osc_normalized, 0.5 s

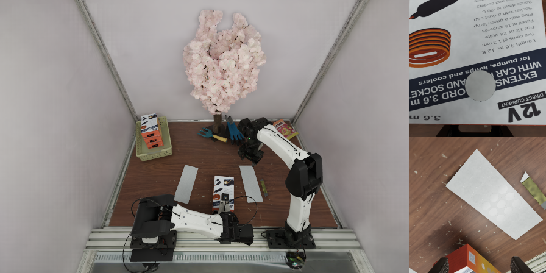R 321 -148 151, -7 -2 -100, -67 -74 6, 59. L 92 -7 63, 58 -5 -81, -11 -99 -2, 39. Camera -120 59 887, 64 2 -77, 0 -100 -2

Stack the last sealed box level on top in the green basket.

[0.000, 0.000, 0.000, 0.000, 0.000, 0.000, -0.29, 0.182, 0.182, 0.202, -0.004, -0.001, 0.057, 0.22]
